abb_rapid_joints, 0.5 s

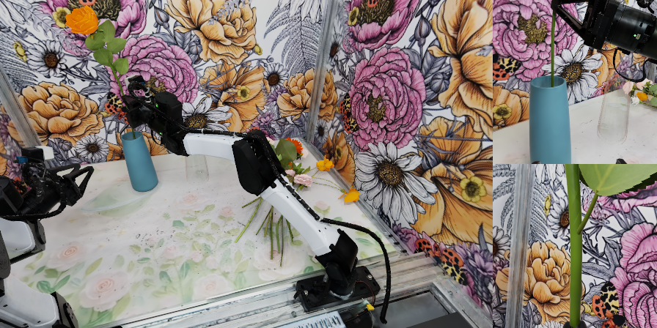R joints 42 146 134 29 0 -8, 538 176 350, 71 63 29, 63 -77 12, 4. L joints 22 75 21 61 57 -9, 338 287 243, 81 -58 7, -58 -81 3, 45. Camera -284 7 633, 80 -20 -57, -25 -97 0
T_ROB_R: MoveAbsJ [42.1,146.5,133.7,29.1,0.2,-7.6], vmax, fine, tool0;
T_ROB_R: g_MoveTo 4.3;
T_ROB_L: MoveAbsJ [22.0,74.6,21.4,60.7,57.2,-8.6], vmax, fine, tool0;
T_ROB_L: g_MoveTo 45.2;

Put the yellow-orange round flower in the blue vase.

T_ROB_R: MoveAbsJ [42.3,152.8,138.1,22.2,0.4,-6.6], vmax, fine, tool0;
T_ROB_R: g_MoveTo 0.0;
T_ROB_L: g_MoveTo 45.1;
